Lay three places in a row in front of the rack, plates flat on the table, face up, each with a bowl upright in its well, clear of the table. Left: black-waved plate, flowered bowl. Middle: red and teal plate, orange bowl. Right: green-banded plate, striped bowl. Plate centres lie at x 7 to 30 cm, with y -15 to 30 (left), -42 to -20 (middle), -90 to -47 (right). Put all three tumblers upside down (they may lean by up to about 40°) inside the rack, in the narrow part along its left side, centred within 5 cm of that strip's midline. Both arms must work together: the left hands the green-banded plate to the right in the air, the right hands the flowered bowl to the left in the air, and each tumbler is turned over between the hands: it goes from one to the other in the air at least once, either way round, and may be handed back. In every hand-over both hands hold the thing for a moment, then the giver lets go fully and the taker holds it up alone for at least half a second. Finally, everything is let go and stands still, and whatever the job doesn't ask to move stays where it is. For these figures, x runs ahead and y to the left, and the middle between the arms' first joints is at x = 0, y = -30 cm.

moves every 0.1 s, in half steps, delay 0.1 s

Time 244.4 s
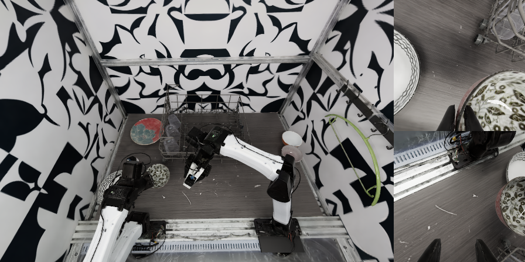C551 R491671323455583467415473546035 L439686330500583556591477534009

L466526490493512496492
R500502504 L443528491494502494492
R500502504 L467524493494508494492
R498502503 L474524497497512494492
L469522498500510491492
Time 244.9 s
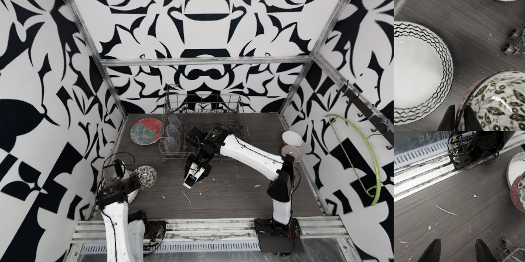C551 R491671323455583466415473546035 L426689328493585552588480543009

L444524498502500492492
L466518504504506493492
L467516509507508495492
L460514510510504494492
L440516505510494494492
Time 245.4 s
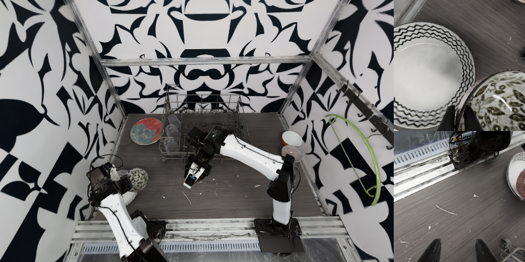C551 R491671323455583466415473546035 L414693326489587549584482550009

L460514510510500494492
L460510510512502495492
L452510508514498496492
L435510505516490495492
L455504511515496497492
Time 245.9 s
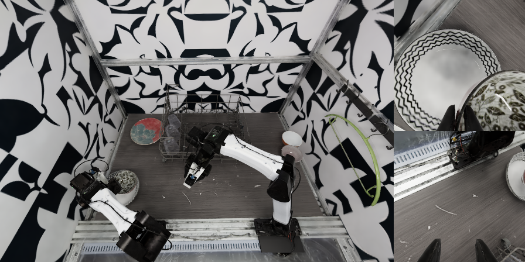C551 R491671324455583467415473546035 L400696323485587547577481560009

L455512514517498498492
L454516516516496500492
L456518512516496500492
L476532514514500499492
L496538516514504496492
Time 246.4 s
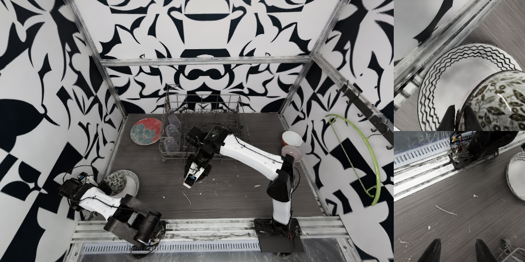C551 R491671324455583466415473546035 L389701322480586546571481567009

L508540518512506495492
L511536518513508493492
L509528517514506496492
L511524518514506496493
L512522516512506495492
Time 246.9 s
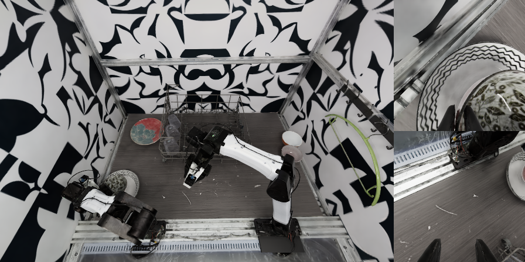C551 R491671324455583466415473546035 L387708322479586546571481568009

L514514515511508492493
L514514515511508492493
L517518514511508492493
L517522514511506492493
L520518514511506492493
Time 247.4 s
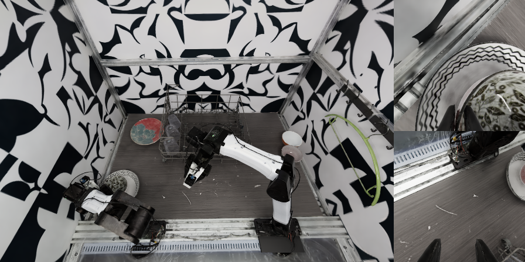C551 R491671324455583466415473546035 L386711322478586547571481567009

L518512513511506492493
L518506513511506492493
L519506511509506492493
L521506512510506490492
L521506512510506490493
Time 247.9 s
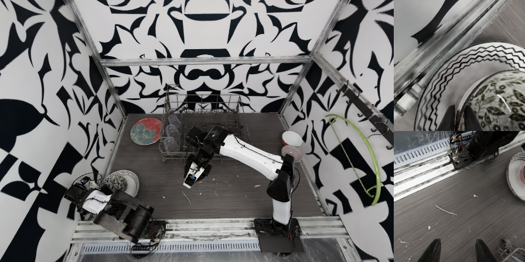C551 R491671324455583466415473546035 L386712322478585548572481567009

L519506511508506491493
L516504509506506494492
L510502506505504496493
L507500504
hold
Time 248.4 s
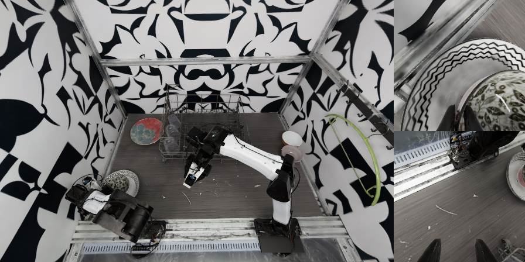C551 R491671324455583466415473546035 L389713324482584551572476565009

hold
hold
hold
R527502513498518499500 L499504497
R552504527499534497500 L499506497
R575502538497550496500 L499506497498500499529
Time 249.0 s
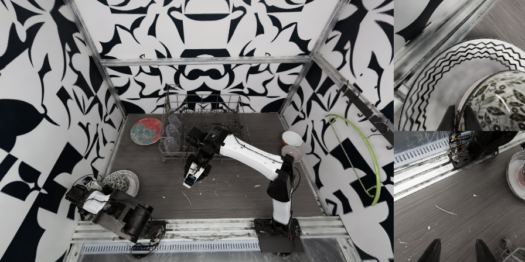C551 R492673324455583467416474548035 L389713324483584552573475564009

R582484546503556499500 L500504500499500502529
R578478549505558503500 L498504499497500501522
R576484548504560500500 L499506497
R578494549502560497500 L500506496
R578498549502560497500 L500506496
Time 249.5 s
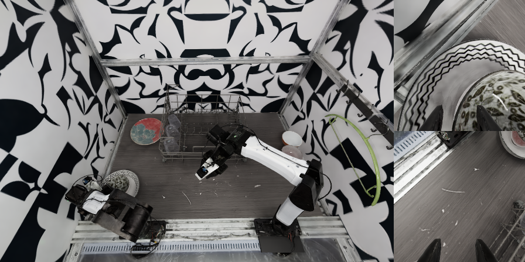C551 R508673332449584481436477574035 L389713324483583553573474564036

R581498548502560497500 L503482483
R582498546502560497500 L508460470
R582496546502560497500 L512436463
R584498547502560497500 L512418463
R579498542502556497500 L523422497503498490500
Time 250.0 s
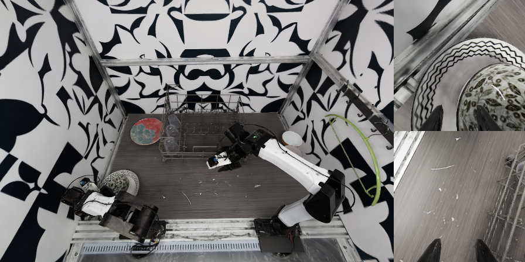C551 R524674340448585500466480592035 L388707320480583552572476565036

R574498539502552497500 L536432530508496477500
R560498532504544497500 L539446545511494472500
R557500530504542497500 L538456563515488469500
R558500528504542497500 L533468571517482466500
R561500530504542497500 L531474579517480466500
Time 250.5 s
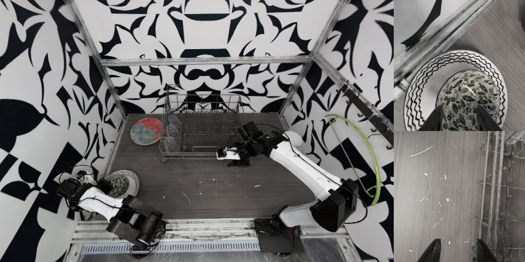C551 R537674346452587513493481598035 L392696327487582556569468565036

R563498531504542497500 L524480584520476468500
R561498530504542497500 L518482590521474471500
R561500530505542496500 L514484593523474472500
R562500528505542496500 L516494594523474472488
R562500528505542496500 L517500592523474472488
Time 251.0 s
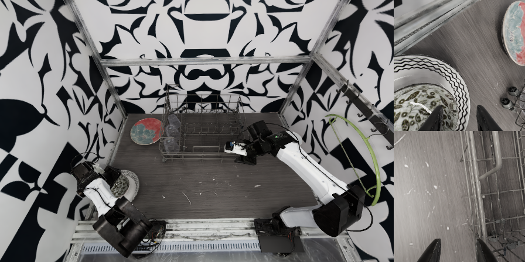C551 R547675352458588524517482597035 L400696343498578562555449566034

R564498529504542497500 L519506593523474472493
R546496521504530497500 L508502567518478480500
R546498521504530497500 L506502567518478480500
R548498520505532496500 L509502574520478481500
R559498526505538496500 L519510589520480477500
